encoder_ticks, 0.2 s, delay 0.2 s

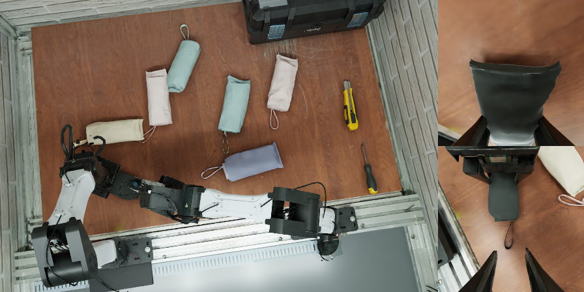R joints 75 116 82 -26 8 12, 154 163 76, 26 44 -86, 86 -50 0, 46. L joints 2 87 41 -44 0 -58, 219 311 20, -1 -1 -100, 87 -50 0, 54. Camera 67 4 1193, 17 -3 -98, -15 -99 1
2896,3362,2979,1751,2140,2187,46,2075,3043,2516,1546,2049,1389,54

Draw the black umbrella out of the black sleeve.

2907,3462,3047,1765,2190,2273,45,2075,3042,2516,1546,2049,1389,43
